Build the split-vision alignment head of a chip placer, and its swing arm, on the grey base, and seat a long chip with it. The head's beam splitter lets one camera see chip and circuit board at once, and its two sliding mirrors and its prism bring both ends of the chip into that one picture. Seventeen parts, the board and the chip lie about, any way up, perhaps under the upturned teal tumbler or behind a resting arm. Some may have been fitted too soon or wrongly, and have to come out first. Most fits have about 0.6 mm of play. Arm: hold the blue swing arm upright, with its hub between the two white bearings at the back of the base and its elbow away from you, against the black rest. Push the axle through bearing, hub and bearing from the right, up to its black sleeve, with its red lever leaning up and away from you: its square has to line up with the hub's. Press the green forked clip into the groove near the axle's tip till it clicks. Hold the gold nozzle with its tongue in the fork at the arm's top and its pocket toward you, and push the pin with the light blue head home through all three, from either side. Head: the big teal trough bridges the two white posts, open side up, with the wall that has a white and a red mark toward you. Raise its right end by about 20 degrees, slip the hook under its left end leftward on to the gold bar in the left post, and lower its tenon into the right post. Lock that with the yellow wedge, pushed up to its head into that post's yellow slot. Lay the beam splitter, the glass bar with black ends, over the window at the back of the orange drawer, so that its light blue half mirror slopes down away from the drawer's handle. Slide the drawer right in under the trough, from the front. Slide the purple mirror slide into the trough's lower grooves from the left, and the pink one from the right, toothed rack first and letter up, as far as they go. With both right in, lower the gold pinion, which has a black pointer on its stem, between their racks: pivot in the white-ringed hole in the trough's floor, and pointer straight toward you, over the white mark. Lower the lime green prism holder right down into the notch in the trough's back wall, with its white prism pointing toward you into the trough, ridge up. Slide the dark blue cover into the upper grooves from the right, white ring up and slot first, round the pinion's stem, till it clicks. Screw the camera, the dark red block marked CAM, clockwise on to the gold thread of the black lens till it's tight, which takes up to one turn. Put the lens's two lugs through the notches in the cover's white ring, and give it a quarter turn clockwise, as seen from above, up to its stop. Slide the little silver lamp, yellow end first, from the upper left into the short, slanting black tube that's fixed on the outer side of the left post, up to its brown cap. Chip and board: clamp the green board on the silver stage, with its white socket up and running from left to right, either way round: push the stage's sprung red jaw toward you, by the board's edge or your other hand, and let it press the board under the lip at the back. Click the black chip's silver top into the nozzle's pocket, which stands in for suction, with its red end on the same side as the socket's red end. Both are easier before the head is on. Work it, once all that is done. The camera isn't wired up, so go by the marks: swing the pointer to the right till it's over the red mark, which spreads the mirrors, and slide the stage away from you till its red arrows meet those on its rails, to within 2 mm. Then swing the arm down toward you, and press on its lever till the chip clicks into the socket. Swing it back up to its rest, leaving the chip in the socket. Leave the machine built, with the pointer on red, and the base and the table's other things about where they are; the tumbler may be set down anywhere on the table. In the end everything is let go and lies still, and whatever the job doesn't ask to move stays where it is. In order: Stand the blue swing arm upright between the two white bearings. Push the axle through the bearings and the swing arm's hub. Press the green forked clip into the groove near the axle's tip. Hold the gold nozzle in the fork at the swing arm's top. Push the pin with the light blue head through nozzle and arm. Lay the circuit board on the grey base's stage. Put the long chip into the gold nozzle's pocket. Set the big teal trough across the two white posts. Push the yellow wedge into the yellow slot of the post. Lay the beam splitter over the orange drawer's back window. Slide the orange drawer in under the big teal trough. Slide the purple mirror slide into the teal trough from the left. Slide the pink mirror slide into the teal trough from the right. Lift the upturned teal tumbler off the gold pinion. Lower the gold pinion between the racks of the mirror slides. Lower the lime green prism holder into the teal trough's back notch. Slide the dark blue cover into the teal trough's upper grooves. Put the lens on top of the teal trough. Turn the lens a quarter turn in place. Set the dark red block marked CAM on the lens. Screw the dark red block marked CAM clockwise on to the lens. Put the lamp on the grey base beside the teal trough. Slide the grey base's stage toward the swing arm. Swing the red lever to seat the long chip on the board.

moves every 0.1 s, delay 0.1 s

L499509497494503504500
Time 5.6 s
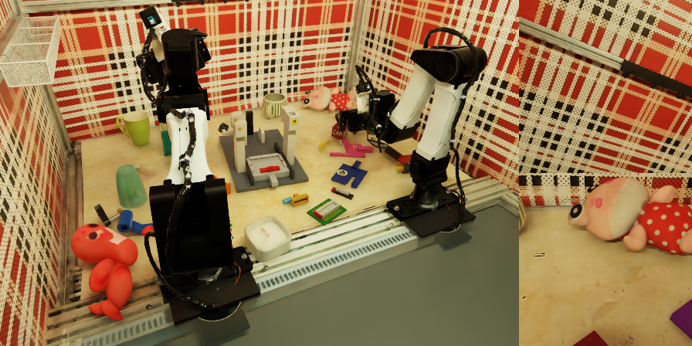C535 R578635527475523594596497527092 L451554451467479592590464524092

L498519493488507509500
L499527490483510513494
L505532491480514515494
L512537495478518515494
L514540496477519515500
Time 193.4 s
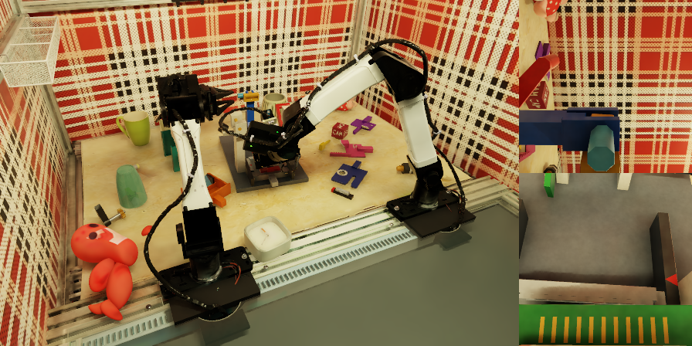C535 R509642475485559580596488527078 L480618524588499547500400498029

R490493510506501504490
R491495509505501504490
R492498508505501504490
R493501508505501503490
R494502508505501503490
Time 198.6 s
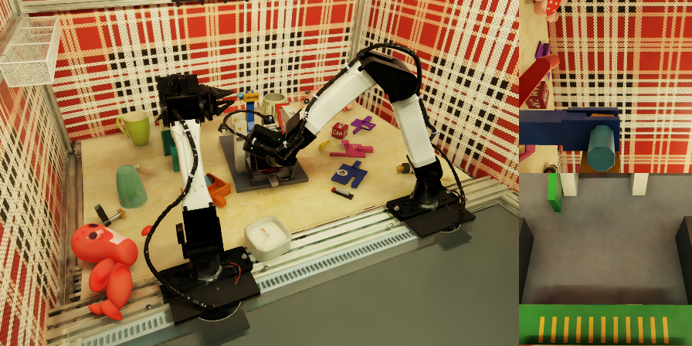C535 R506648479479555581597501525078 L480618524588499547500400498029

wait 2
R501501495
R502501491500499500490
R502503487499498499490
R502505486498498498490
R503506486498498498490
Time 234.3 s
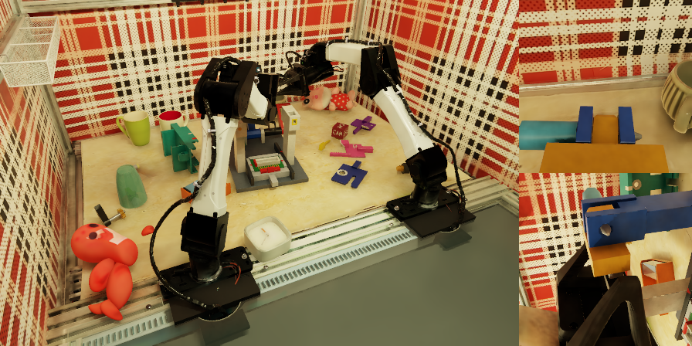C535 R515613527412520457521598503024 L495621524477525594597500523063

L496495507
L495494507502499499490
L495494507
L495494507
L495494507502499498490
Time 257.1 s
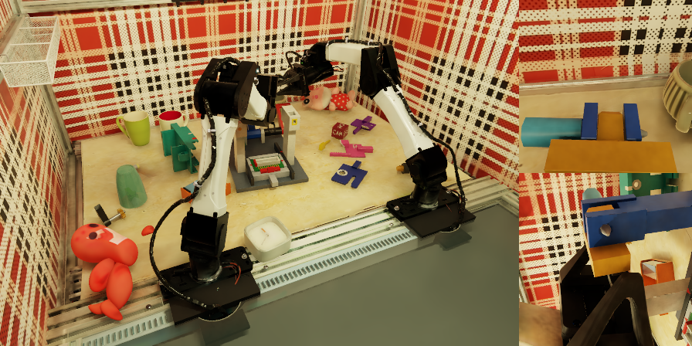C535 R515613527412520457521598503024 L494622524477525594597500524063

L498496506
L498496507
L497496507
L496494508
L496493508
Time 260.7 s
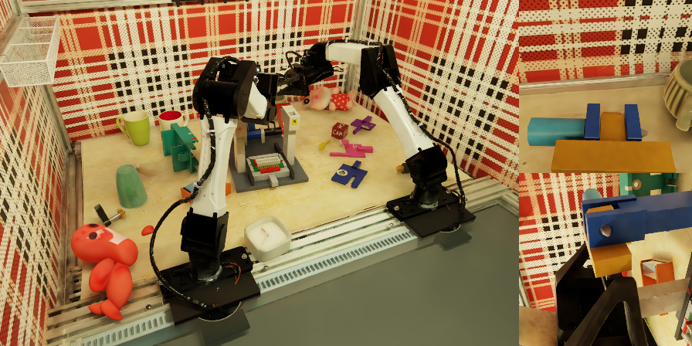C535 R515613527412520457521598503024 L494620523477525594597500524063

L501503500
L501504500
L500504500
L500503500
L500504500
L500503500
L500503500
L500503500
L500503500
L498503501
L496503503
L496503503
L496503503
L498503503
L498502504
L497502504
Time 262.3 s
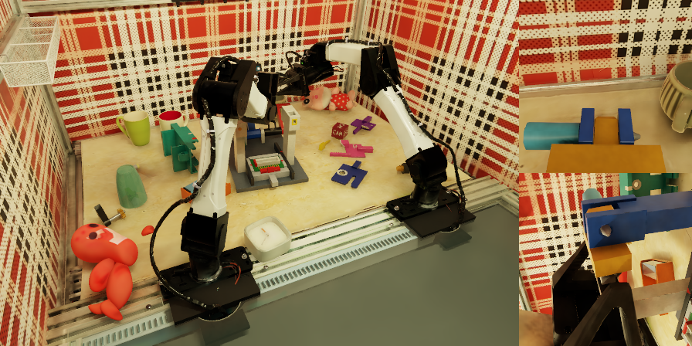C535 R515613527412520457521598503024 L495620523478525594597500523063

L497502505
L497502505
L497502505
L496502506
L496502506
L496502506
L497504505
L498504503
L498504504
L497504504
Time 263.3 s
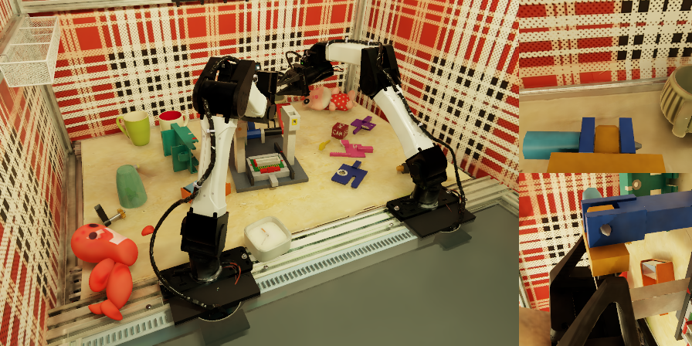C535 R515613527412520457521598503024 L495619524478525594597500523063

L497503505
L497503506
L496503507
L496502507501499500490
L495500508
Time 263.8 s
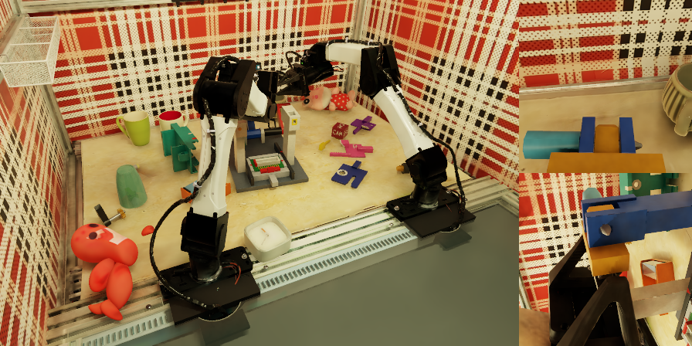C535 R515613527412520457521598503024 L495619524477526594597501524063

L495500508
L495500507
L495500507
L495500507
L495500507
L495500507
L495500507
L495500507
L495500507
L495500507
L495500507
L495500507
L495500507
L497501505
L499502503
L501503501
L501504498
L502505496
L502506494501501499490
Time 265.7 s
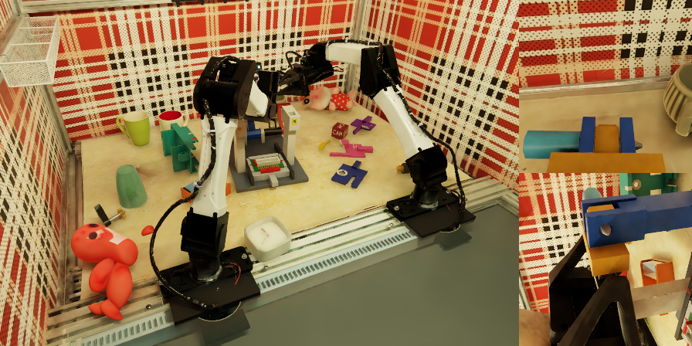C535 R515613527412520457521598503024 L495619524476525594597501524063

L503506495
L503505495
L502503496
L502503496
L502503496
L502503496
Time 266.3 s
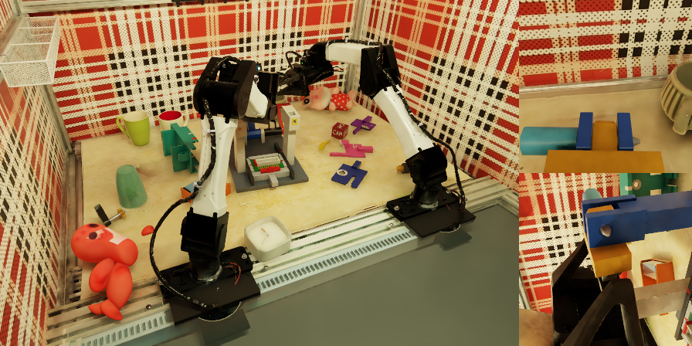C535 R515613527412520457521598503024 L495620523477525594597501523063

L502502497
L502500498
L501497499
L500497499
L500497500
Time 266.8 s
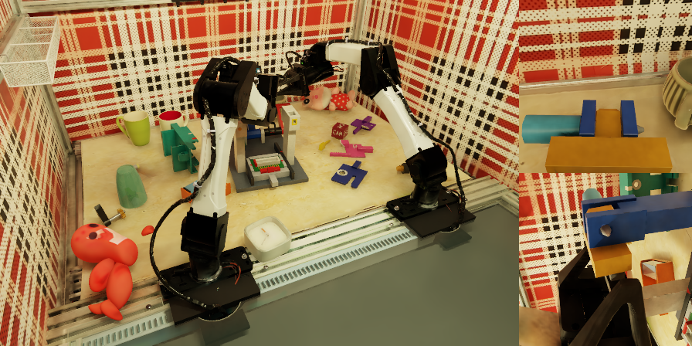C535 R515613527412520457521598503024 L495621523477525594597501523063

L500498500
L500497500
L500497500
L500498500
L500498500
L500498500
L500496499
L500496499499500499490
L500496499
L500496498
L500495498
L500494499
L500494499
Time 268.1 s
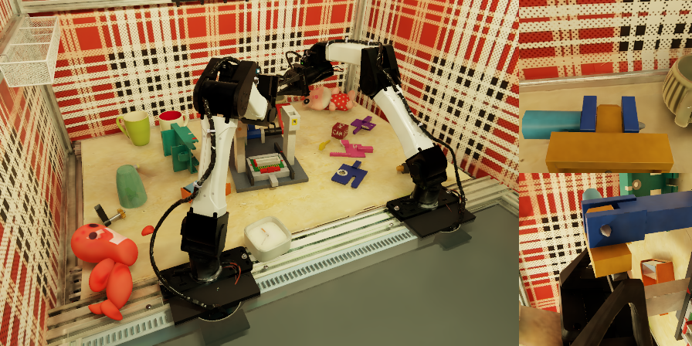C535 R515613527412520457521598503024 L495621522477526594597500523063

L500495500
L498497502
L496498503500499500490
L497498503
L499497504
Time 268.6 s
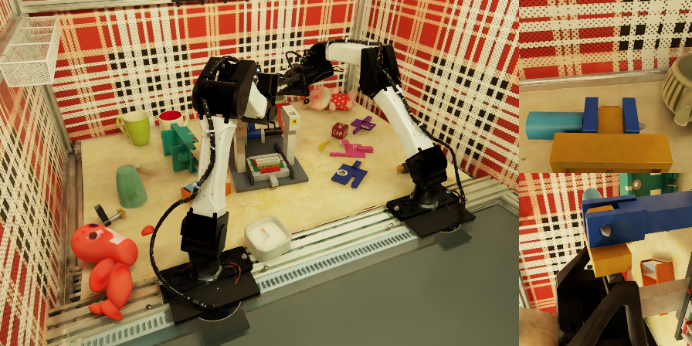C535 R515613527412520457521598503024 L495621522478527594597501523063

L499496504
L499496505
L499497505
L498497505
L498498505
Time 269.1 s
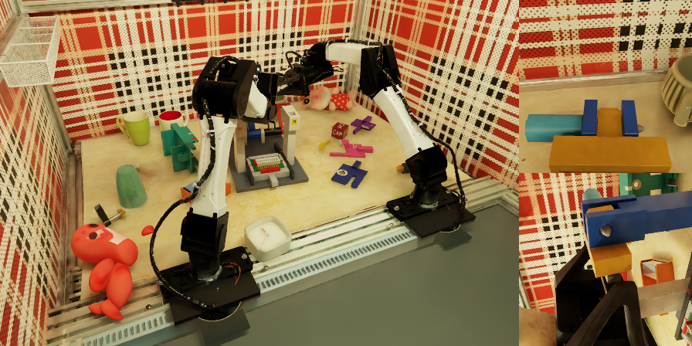C535 R515613527412520457521598503024 L495621522478527594597500523063

L498499504
L498499504
L498499504
L498500504
L498503502
L499505501
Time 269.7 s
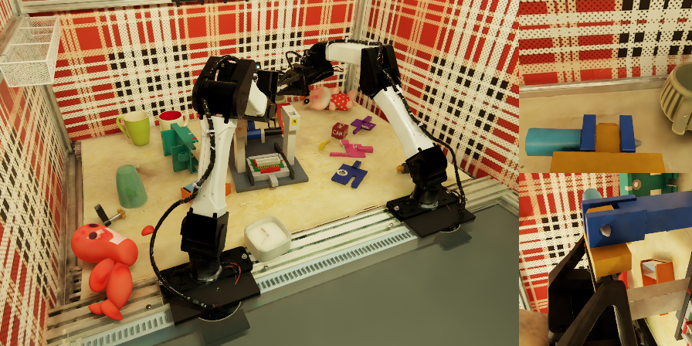C535 R515613527412520457521598503024 L494618523477526594597500524063

L500506501
L500506501
L500506501
L500506501
L500505500
L500503500
hold
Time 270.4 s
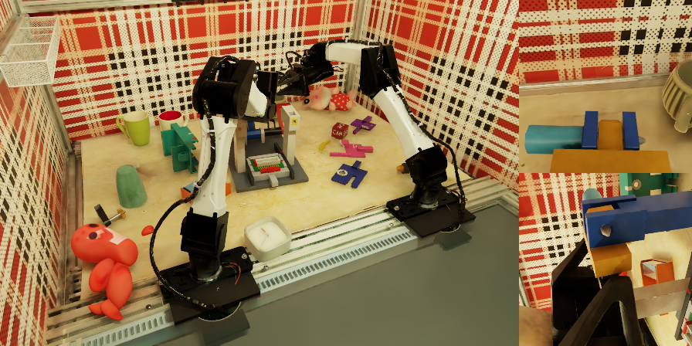C535 R515613527412520457521598503024 L494620523477527594597500524063

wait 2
L500501501
hold
L500501502
hold
L500498502
L500497502
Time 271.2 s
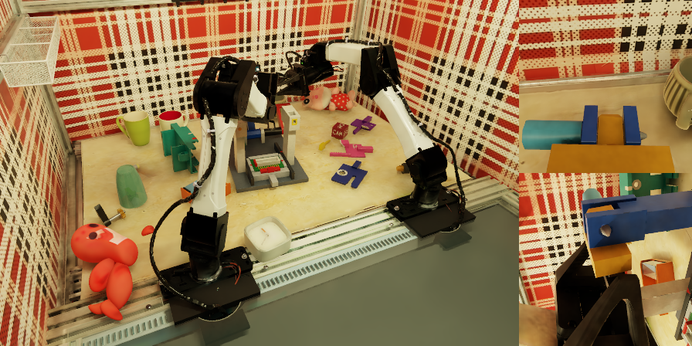C535 R515613527412520457521598503024 L494621523477527593597501524063

L500497503
L500497503
L500497502
L500497502
L500497502
L500497502
L500497502
L500497502
L500497502
L500497502
L500497502
L500497502
L500497502
L500497502
L500497502
L500497502
L500497502
L500497502
L500496502
L502496502
L504495502
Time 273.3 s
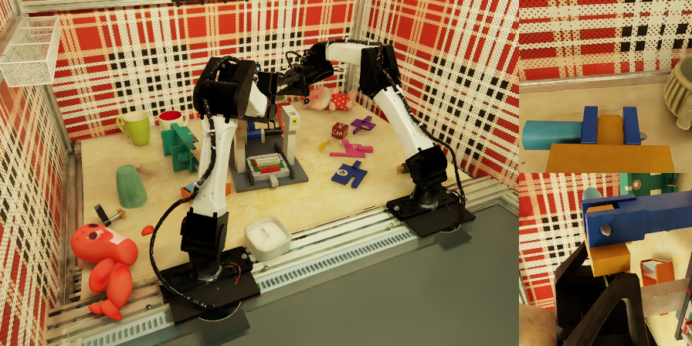C535 R515613527412520457521598503024 L494621524477528593597501524063

L504495502
L504494502
L503495502
L503495502
L503495502
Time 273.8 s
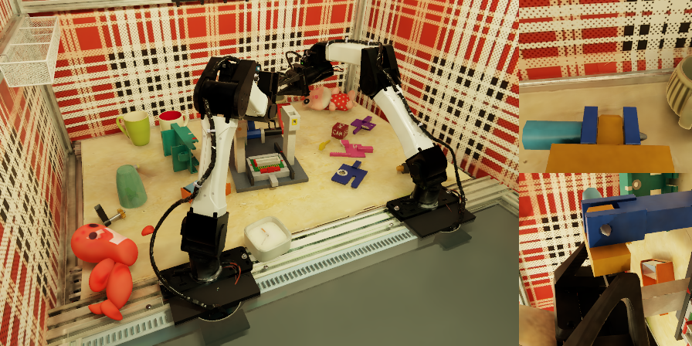C535 R515613527412520457521598503024 L494621524476528593597502525063

L503494502
L503495501
L503495502
L503495502
L503495502
L503495501
L503495501
L503495502
L503495502
L503495502
L503495501
L503495501
L503495501
L503495501
L503495500
L503495500
L503495500
L502495500
L502495500
L502495500
L502496500
L502496500
L501497499
L499502498
L498502498
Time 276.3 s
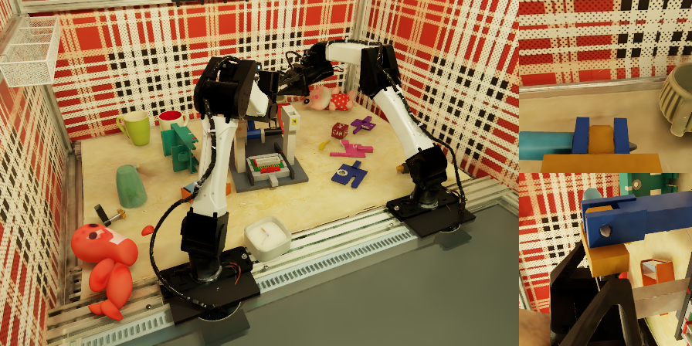C535 R515613527412520457521598503024 L495619524477526594597500524063

L498502497
L498502498
L498502498
L499502498
L500502498
L499502498
L499502498
L499502498
L500501498498499501490
L497501499
L495501500
L494500501
L496499502
L496499502
L496498503
L495498503
L495497504500498500490
L495497505
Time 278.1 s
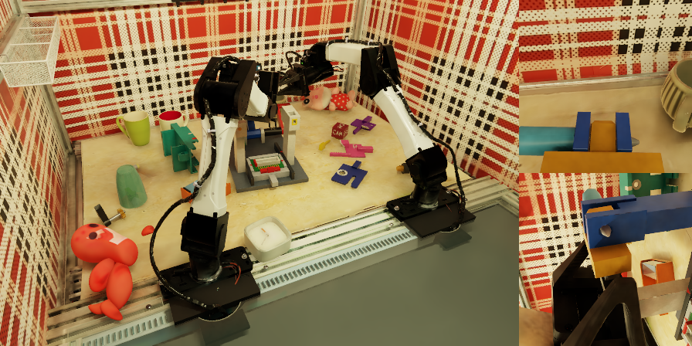C535 R515613527412520457521598503024 L495620524477527594597500524063

L495496505
L495497505
L494497505
L495497505
L495497505
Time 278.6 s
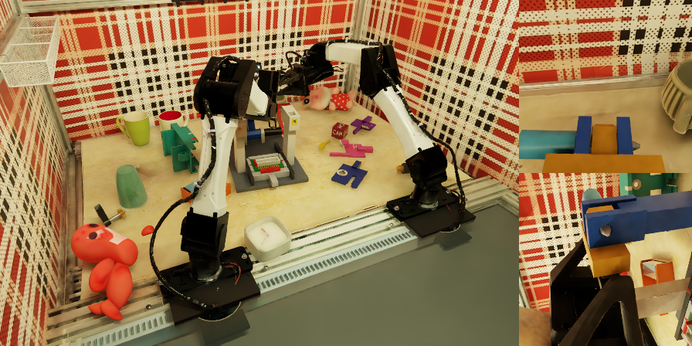C535 R515613527412520457521598503024 L495620524477527593597500524063

L495498505
L495498505
L496499504
L496499504
L497500503
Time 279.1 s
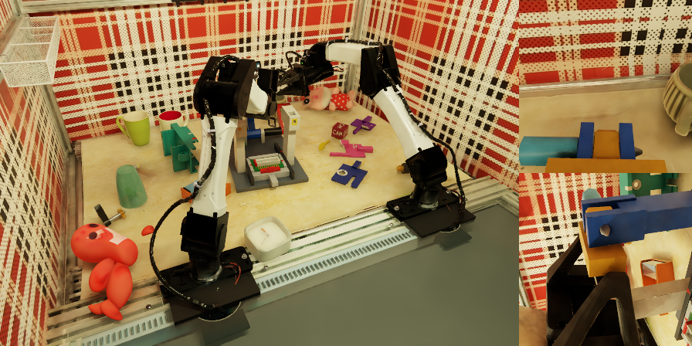C535 R515613527412520457521598503024 L494619525476528593597501524063

L498500502
hold
hold
hold
hold
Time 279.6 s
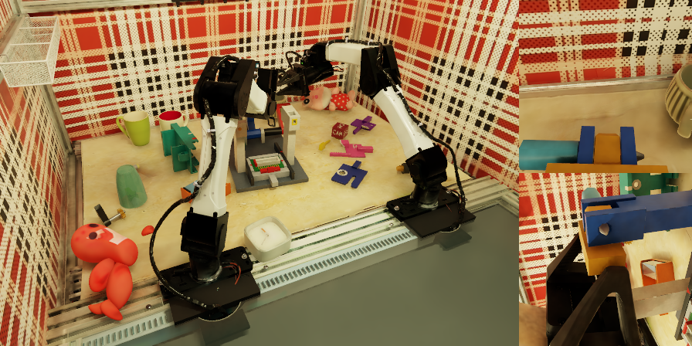C535 R515613527412520457521598503024 L494619525476528593597501525063

hold
hold
hold
hold
L498498502
L496497503
L495496503501500499490
L494494504
L494494504
L494494504
L494494504
L494494504
L494494504
L494494504
L494494504
L494494504
L494494504
L494494504
L494494504
L494494504
L494494504
L494494504
L494494504
L494494504
L494494504
L496496503
L499497502
L501499501500500500490
L502501500499501500490
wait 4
L502501500499501500518
L502500500499501500518
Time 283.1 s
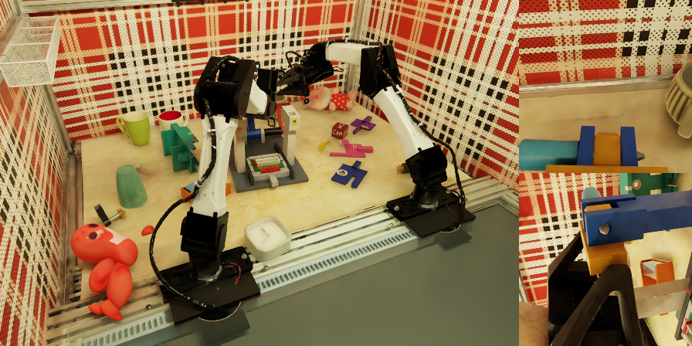C535 R515613527412520457521598503024 L494620526476527593597500525063

L502500500499500500516
L504506497497501501500
L507511495496502501500
L506512495495502501500
L505512496496501501500
L503511496496501501500
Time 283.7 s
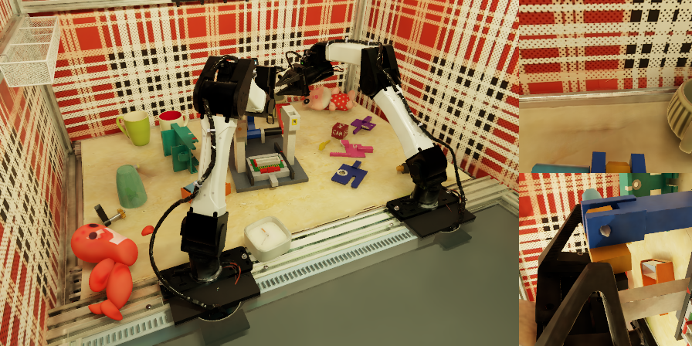C535 R515613527412520457521598503024 L492617527475525593597499526079

L503510496497501501500
L502509497497501501500
L501506498
L501502499
hold
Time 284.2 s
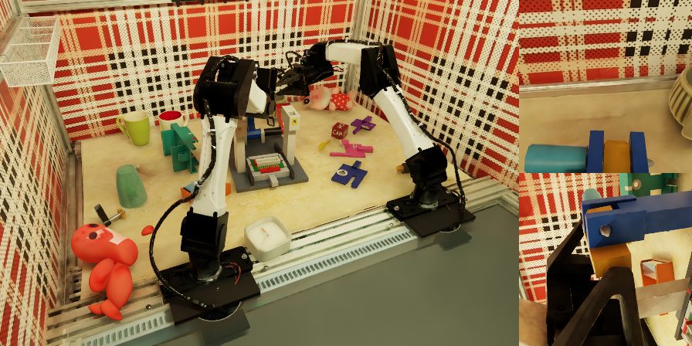C535 R515613527412520457521598503024 L493620526475528593597501526079

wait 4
L503495488
L506491476
L494478471495498497500
L480456474491495494500
L463451481488492491500
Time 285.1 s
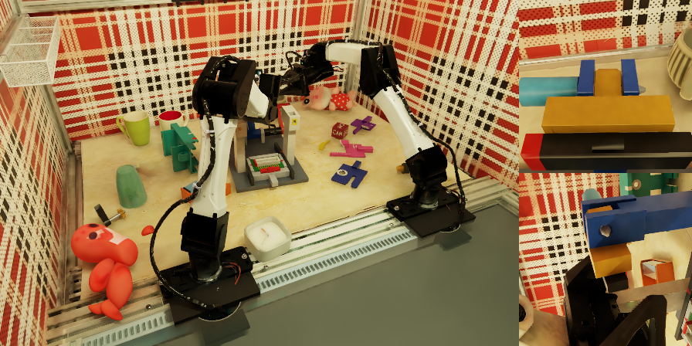C535 R515613527412520457521598503024 L495622518477537590597504523079

L452461484485492491500
L457481486485493493500
L459499483481495493500
L463503482480496493500
L470496485484497493500
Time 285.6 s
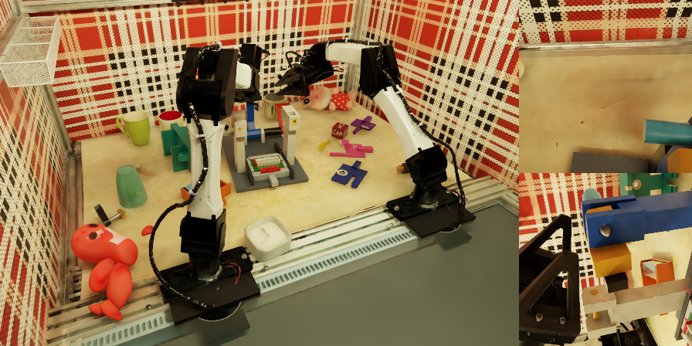C535 R515613527412520457521598503024 L479614514473555579595501532079

L464492486485496493500
L462494484483496492500
L468495487485497493500
L465501486483496493500
L465509484480496493500
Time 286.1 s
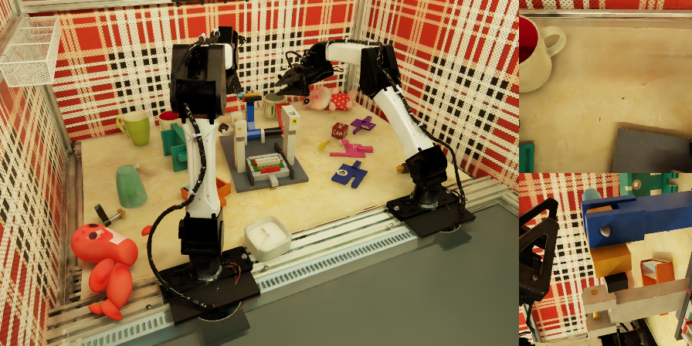C535 R515613527412520457521598503024 L465610512474567569593499537079

L470511485481497494500
L466512483481497493500
L465512480479497493500
L470510484482498494500
L472518483481498494500
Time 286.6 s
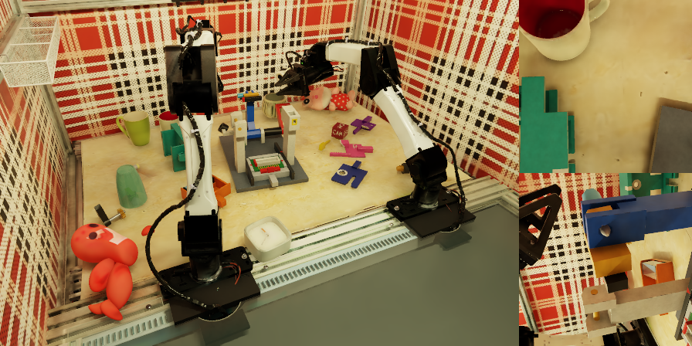C535 R515613527412520457521598503024 L452612509476582552591500542079

L477525481481498494500
L480526484482498494500
L485518487486499495500
L490515488488499496500
L494512490490499497500
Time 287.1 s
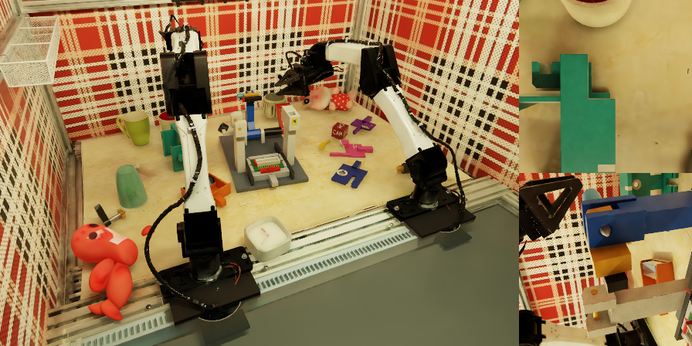C535 R515613527412520457521598503024 L443620506480592535589502546079

L494513492491499497500
L493514493492499497500
L492513492493499498500
L492510493493499498500
L493508495494499499500
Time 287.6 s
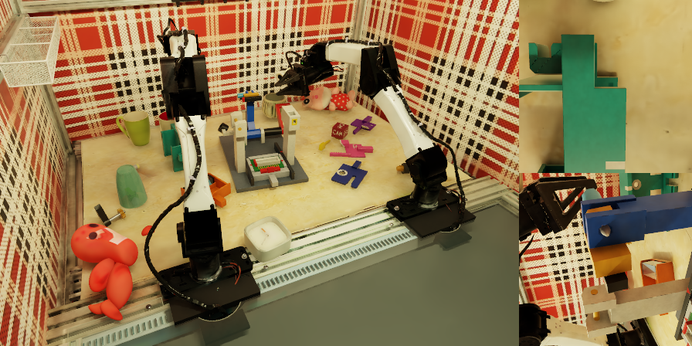C535 R515613527412520457521598503024 L442625504483595526589503546079

L493508496494499499500
L493510493494498499500
L494506493495498499500
L494503494497499499500
L494500496
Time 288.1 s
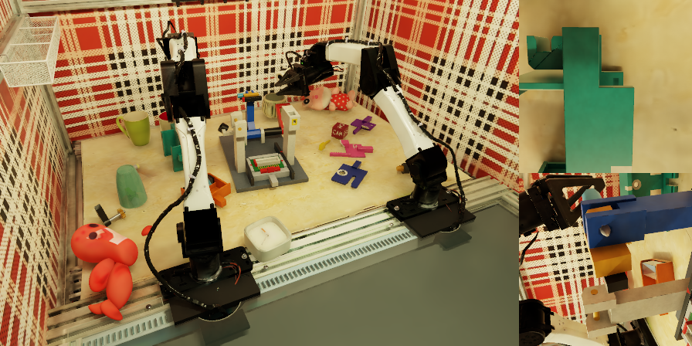C535 R515613527412520457521598503024 L442628504484596522589504546079

L494500497
L494500496
L494500497
L495500497
L497500498
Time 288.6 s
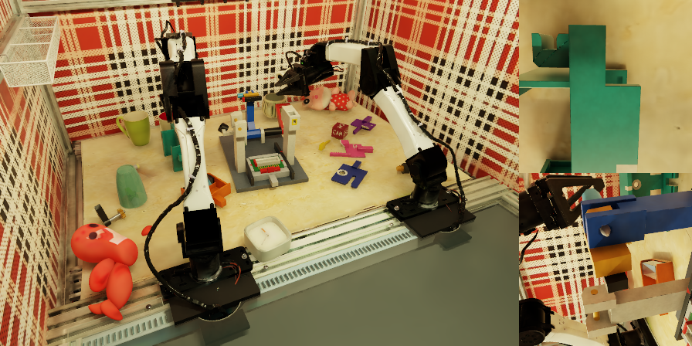C535 R515613527412520457521598503024 L441628503484596521588504547079

L499501498
hold
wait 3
L499507503
L498514504
L497521506
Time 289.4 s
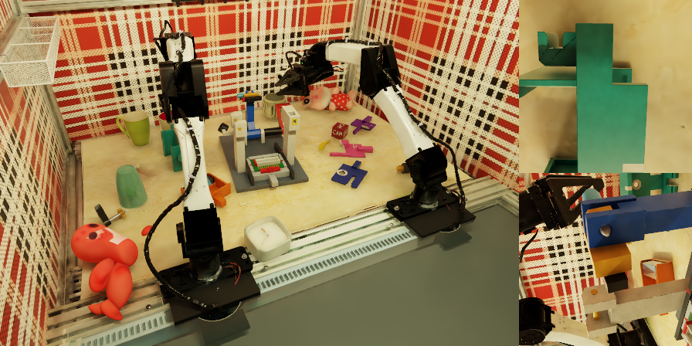C535 R515613527412520457521598503024 L440628503484597521588504547079

L496527506
L496521506
L496518507
L496515507
L497516505
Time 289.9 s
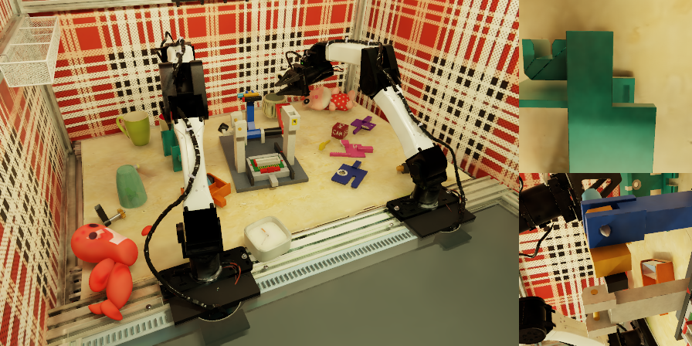C535 R515613527412520457521598503024 L440635504484597520588505547079

L497515504
L497515503
L497513504
L498513503
L498514503
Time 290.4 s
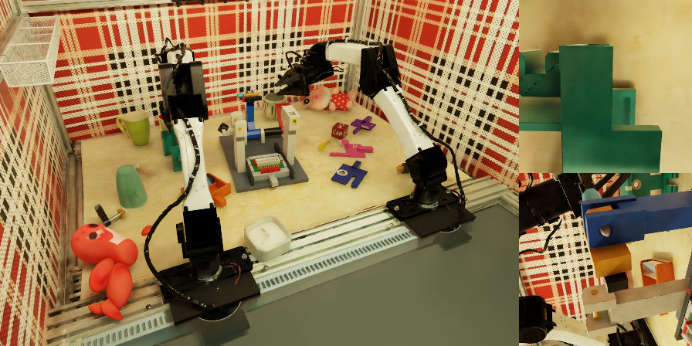C535 R515613527412520457521598503024 L439639506484597521588504547079

L498514502
L498511501
L499508500
L499506500
L500505500
